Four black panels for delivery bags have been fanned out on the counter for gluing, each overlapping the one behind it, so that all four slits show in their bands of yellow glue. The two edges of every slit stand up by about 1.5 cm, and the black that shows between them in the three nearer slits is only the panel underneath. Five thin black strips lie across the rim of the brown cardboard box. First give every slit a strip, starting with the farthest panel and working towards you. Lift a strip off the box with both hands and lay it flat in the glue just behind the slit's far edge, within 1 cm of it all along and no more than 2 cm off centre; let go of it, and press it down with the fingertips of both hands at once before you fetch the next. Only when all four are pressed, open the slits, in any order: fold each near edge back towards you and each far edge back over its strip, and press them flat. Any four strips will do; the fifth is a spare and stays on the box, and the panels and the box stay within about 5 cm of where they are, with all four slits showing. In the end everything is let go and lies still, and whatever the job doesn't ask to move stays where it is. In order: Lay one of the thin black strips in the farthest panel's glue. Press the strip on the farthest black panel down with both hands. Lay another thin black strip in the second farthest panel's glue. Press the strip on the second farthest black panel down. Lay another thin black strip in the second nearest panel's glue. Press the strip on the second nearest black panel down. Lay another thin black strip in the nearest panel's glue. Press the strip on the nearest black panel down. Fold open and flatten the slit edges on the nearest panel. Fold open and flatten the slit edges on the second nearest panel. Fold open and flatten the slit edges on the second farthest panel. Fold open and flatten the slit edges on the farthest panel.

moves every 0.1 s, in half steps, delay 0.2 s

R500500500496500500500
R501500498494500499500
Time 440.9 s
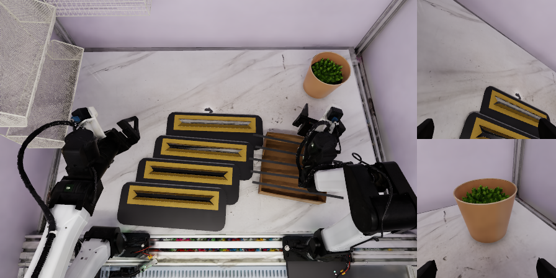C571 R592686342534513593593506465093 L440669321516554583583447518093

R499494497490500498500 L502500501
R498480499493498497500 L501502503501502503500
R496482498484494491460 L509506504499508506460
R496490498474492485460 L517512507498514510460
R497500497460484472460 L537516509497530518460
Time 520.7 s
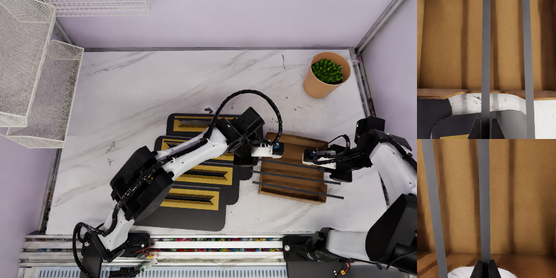C571 R590702297474596506518499598007 L541703306550586490484498401007

R499496493497500501500 L497496497
R498490490496500500500 L493494495497500503500
R497478488493500501500 L493482495
R497464488493500501500 L492470492
R495452491496502500500 L493454495
R496444500 L492444499502500501500
R484446506504504500500 L481444503
R474454511504506500500 L471450501507500499500
R453466513504508500500 L447460497
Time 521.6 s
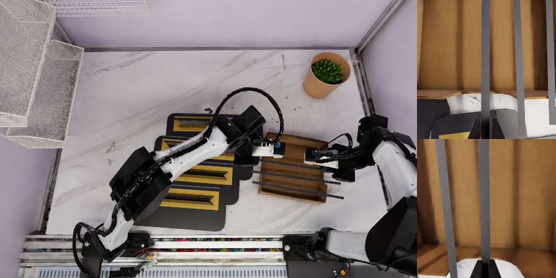C571 R591697296475597504517501598007 L541699305551585488484496401007

R436474518506510501500 L425472497504502500500
R415480520506512501500 L404476496
R404484522506514501500 L392482493504504500500
R391488521506514501500 L380486490
R388488524506514501500 L377486489502506501500
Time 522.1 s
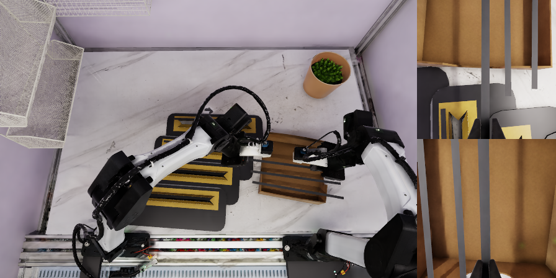C571 R577694296474597503515501599007 L527696303550586490486496401007

R386488523508514501500 L375486488502508501500
R386488523506514501500 L376486484502508501500
R383488524506512501500 L375486482500508500500
R381488525506512501500 L375486482500508500500
R381490525505510498500 L375486482499510497500
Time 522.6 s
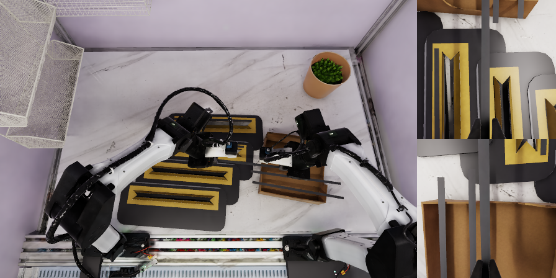C571 R555694296473596503513500599007 L505696303550586491488496401007

R381490523505510498500 L379488479499510497500
R382490522505510498500 L379488477499510497500
R382492517505508498500 L383486474499510497500
R383494515504508500500 L387488480502510496500
R383498513504506500500 L392492484503510497500
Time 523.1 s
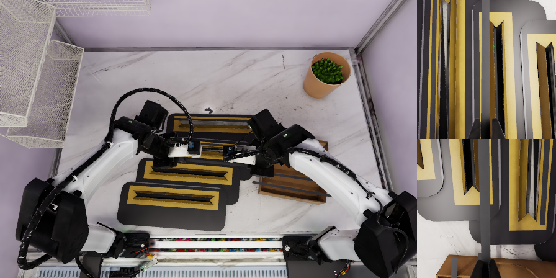C571 R530694297473596503510500599007 L479695303550586492491496401007

R397508513504504500500 L404502490504508495500
R407516508504504500500 L415510494506506496500
R430526505 L437520495506504496500
R445532502502502501500 L451528499506502496500
R468536499 L473532497502502496500
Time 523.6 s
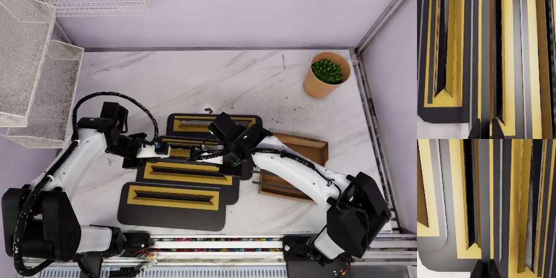C571 R507697299472596504508498600007 L457697303550587495493499400007

R480538500499504497500 L483534499
R492530499 L493528497
R497526497500504496500 L496522494499504497500
R497516497 L498512495
R498512499 L497506497
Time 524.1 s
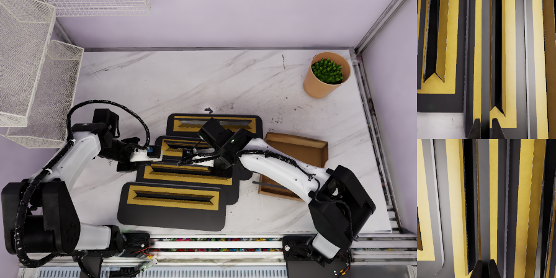C571 R504703298472596503508499600007 L454703302550586496493499400007

R498508499 L495504496
R499508497 L496502494
R499508497 L496502494
R497508497 L496502494
R499508497 L496502494
